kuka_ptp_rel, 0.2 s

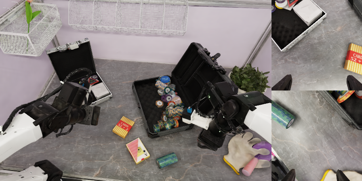R joints 21 69 55 -70 -6 -42, 188 -218 135, 7 15 -99, 88 -48 -1, 60. L joints -26 53 40 -39 -14 -17, 248 225 151, 63 -6 -78, -9 -100 0, 81. Camera -119 0 721, 66 7 -75, 10 -99 0

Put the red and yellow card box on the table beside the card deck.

R: PTP_REL {A1 -0.02, A2 0.15, A3 -0.15, A4 -0.01, A5 -0.07, A6 0.00}
R: GRIP(60.4)
L: GRIP(81.6)
